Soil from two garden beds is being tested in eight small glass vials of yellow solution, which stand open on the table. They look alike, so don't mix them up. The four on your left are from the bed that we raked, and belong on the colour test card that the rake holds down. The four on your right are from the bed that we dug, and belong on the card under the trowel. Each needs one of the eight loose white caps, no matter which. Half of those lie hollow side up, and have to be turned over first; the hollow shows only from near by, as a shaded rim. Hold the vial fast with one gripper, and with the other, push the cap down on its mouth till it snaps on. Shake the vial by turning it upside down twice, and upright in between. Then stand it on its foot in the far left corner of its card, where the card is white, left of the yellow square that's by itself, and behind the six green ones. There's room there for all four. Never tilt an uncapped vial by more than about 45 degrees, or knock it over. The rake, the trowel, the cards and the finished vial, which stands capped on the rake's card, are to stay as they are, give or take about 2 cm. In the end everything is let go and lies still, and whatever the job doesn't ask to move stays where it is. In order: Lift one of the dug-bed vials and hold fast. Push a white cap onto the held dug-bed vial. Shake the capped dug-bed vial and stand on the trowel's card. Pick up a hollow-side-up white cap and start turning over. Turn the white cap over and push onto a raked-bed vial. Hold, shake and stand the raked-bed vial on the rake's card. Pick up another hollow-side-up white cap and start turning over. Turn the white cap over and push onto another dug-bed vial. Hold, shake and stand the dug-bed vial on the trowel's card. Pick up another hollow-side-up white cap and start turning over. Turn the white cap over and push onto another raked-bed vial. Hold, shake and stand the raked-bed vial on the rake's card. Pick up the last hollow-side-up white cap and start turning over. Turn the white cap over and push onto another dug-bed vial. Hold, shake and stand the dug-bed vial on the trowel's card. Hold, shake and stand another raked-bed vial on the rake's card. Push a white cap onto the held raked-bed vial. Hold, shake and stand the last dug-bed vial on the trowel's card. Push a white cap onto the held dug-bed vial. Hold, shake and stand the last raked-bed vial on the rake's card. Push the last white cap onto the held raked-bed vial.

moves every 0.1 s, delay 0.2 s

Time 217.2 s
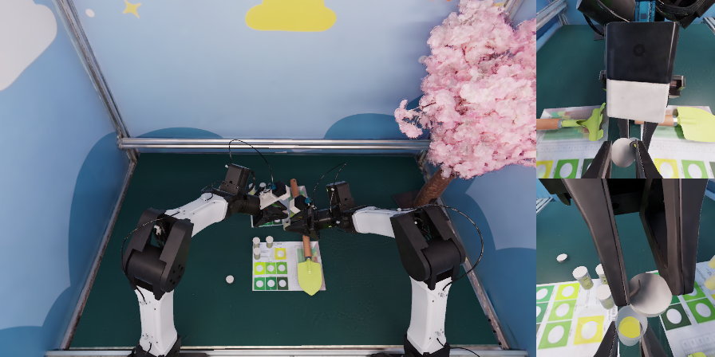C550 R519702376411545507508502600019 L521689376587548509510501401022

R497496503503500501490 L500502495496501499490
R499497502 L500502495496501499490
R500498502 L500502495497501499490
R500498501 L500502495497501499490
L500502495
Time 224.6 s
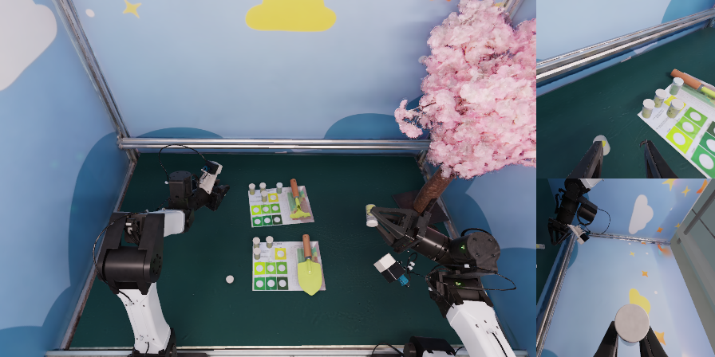C550 R558636341415486551510401489019 L470695409550539577584498446038

R500594498405510518490 L488523509498492501500
R499594487404511517490 L489514508499493501500
R499589475407512514490 L489507508500493501500
R499583466410513512490 L489506508501493502500
R499559473438509507490 L489507507500494502500
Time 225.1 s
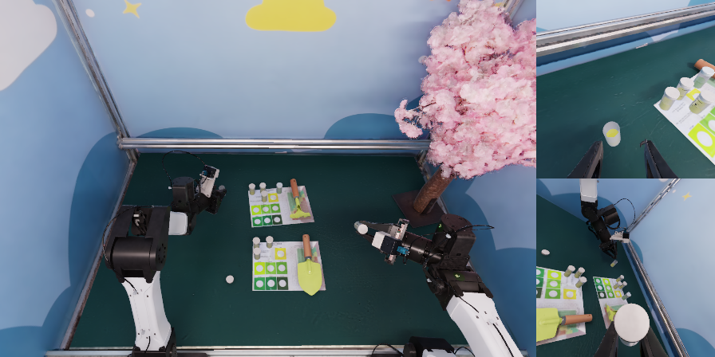C550 R559657345418520553532440573019 L467703412544543579588495453038

R498539482464505502490 L488508506500494502500
R498506501505499496490 L490508505499495501500
R499482516536495491490 L493506503499496501500
R499464520556493486490 L495503502
R499456519566493484490 L497500501
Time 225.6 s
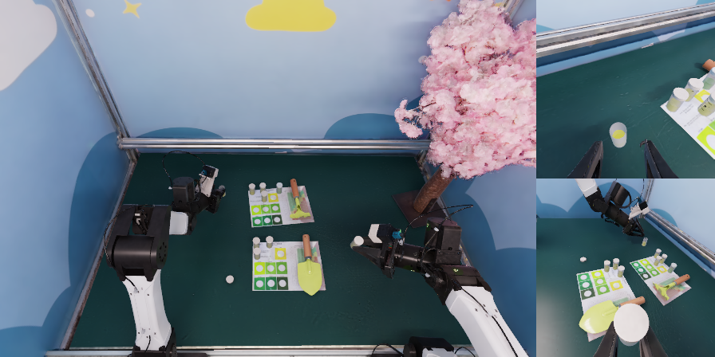C550 R559667343419535547540476588019 L466704413541543581590497457038

R499455510568494482490
R499455504569496482490
R499456496569498481490
R499455491569501481490
R500457483569503480490
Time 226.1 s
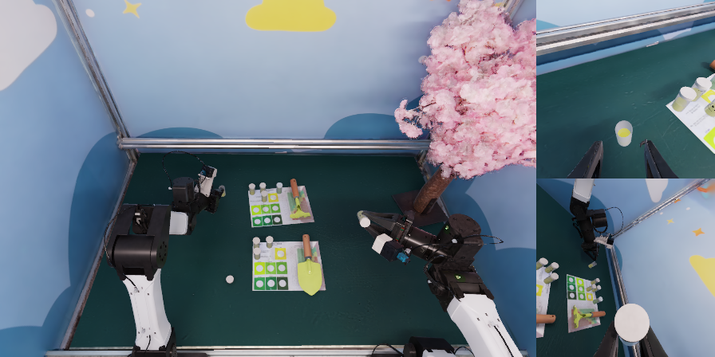C550 R559645346418502557523410536019 L465705413538543582591497459038

R499459477570505481490
R500464471569508482490
R499469468568509483490
R499474462568511485490
R499478459568512486490
